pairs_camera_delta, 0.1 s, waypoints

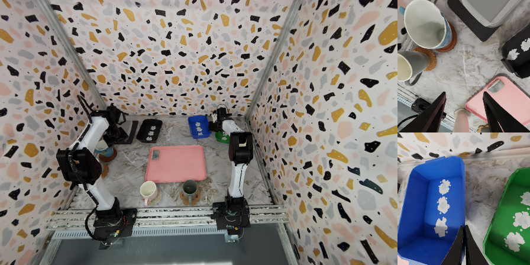R 89 -31 1069, -35 12 93, 94 7 34, 4. L -466 63 850, -17 57 81, 71 -49 50, 61. Camera 891, 5 -64 -76

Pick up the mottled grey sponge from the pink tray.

R: position x=-1 y=-19 z=-17 rotation rx=+3.0 ry=-0.6 rz=+0.4 grip=-4 | L: position x=+86 y=+18 z=+48 rotation rx=+0.8 ry=+14.3 rz=+15.6 grip=+1
